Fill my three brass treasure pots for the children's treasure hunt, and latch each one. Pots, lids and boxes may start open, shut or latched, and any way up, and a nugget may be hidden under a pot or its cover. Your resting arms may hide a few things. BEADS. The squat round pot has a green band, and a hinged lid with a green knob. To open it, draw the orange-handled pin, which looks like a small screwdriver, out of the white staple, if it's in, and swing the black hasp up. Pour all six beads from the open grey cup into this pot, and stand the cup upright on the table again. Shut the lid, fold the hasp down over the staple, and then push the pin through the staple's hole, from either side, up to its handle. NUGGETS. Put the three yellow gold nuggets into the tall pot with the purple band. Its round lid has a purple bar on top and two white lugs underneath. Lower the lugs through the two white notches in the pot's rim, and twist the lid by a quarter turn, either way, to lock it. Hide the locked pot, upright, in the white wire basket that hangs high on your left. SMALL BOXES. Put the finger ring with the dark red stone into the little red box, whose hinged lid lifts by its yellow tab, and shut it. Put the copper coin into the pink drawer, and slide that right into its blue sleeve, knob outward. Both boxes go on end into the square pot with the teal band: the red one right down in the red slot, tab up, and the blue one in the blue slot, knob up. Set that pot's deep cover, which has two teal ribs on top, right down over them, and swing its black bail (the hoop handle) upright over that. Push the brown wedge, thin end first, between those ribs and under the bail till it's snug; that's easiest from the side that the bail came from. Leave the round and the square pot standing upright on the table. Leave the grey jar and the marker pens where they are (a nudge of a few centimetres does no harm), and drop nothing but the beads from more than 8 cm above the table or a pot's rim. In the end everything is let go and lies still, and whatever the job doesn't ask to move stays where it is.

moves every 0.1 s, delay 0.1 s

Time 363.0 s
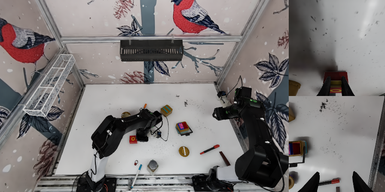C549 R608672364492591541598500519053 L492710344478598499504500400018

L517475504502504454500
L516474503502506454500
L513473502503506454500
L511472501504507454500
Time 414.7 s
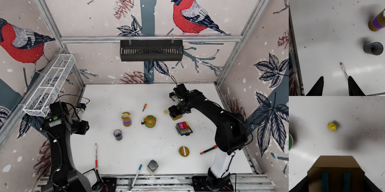C549 R555692376490597522591500541072 L420671342506591542599500485040

R531504457499514499490
R519513474498509499490
R510512488498505499490
R504505499501503500490
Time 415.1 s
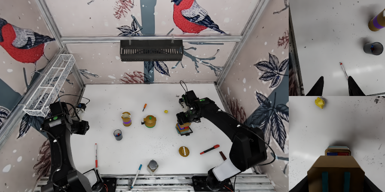C549 R563690364493597522596500529072 L420671342506591542599500485040

R502501501
R502502501
R503502500
R502501499
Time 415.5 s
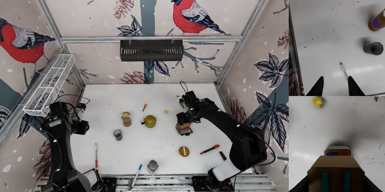C549 R563691364494597523596500527072 L420671342506591542599500485040

hold
hold
hold
hold
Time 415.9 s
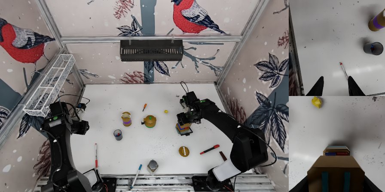C549 R564691364494597524596500527072 L420671342506591542599500485040

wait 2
R500509502
R499517505500499501490
R500520503
R500520501498499500490
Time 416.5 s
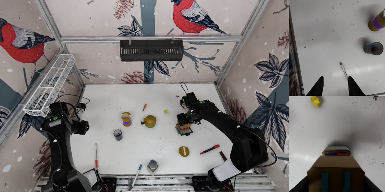C549 R564693363494597524597500526072 L420671342506591542599500485040

R499514501
R498510502
R498508501
R499509500
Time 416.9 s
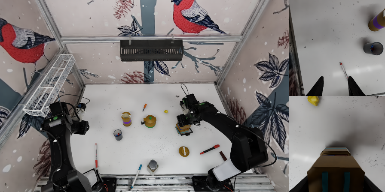C549 R565695364494597525597500526072 L420671342506591542599500485040

R499509500
R499509499
R499507499
R499504499
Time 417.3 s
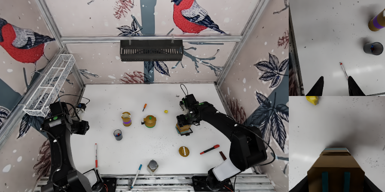C549 R565697364494597524597500526072 L420671342506591542599500485040

hold
hold
hold
R499501500
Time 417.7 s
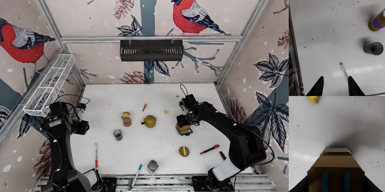C549 R564697364494597523596500527072 L420671342506591542599500485040

hold
hold
hold
R499502501501500500490
R499504501
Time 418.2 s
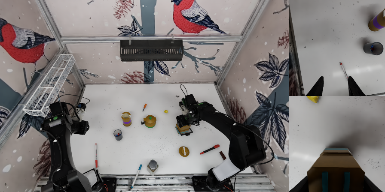C549 R564698364493597523596500527072 L420671342506591542599500485040

R499505501
R499505501
R499505502
R499506501
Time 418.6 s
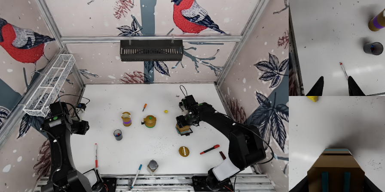C549 R564699364493597523596500527072 L420671342506591542599500485040

R499506501
R499506501
R499506500
R499507500
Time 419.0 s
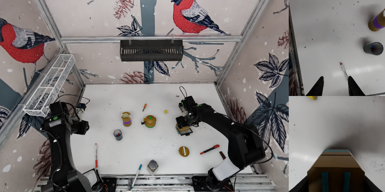C549 R564701364493597523596500527072 L420671342506591542599500485040

R500505499
R500503500
R500503499
R500503499
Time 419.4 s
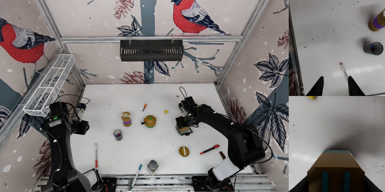C549 R564702364493597523596500527072 L420671342506591542599500485040

R500503499
R500503499
R500503499
R500503499
R500502499
R500503499
R500502499
R500502499
R500502499
R500503499499500500520
R500503499499500500520
